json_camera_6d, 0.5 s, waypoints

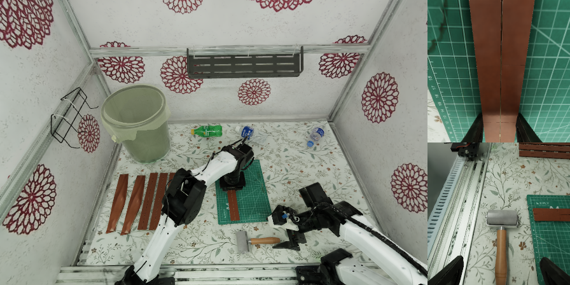R 200 300 740, -75 46 47, -7 -77 64, 88. L 75 202 949, 3 64 77, 100 -7 2, 35. Camera 878, -2 -64 -77
{"right": {"position": [0.200, 0.300, 0.740], "rotation": [-0.657, -0.443, -0.610, -0.073, -0.767, 0.637], "gripper": 0.088}, "left": {"position": [0.075, 0.202, 0.949], "rotation": [-0.066, -0.765, 0.640, 0.997, -0.068, 0.023], "gripper": 0.035}}

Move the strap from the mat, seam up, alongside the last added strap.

{"right": {"position": [0.200, 0.300, 0.740], "rotation": [-0.655, -0.444, -0.611, -0.068, -0.771, 0.633], "gripper": 0.088}, "left": {"position": [0.047, 0.182, 0.916], "rotation": [-0.067, -0.773, 0.631, 0.997, -0.074, 0.015], "gripper": 0.029}}
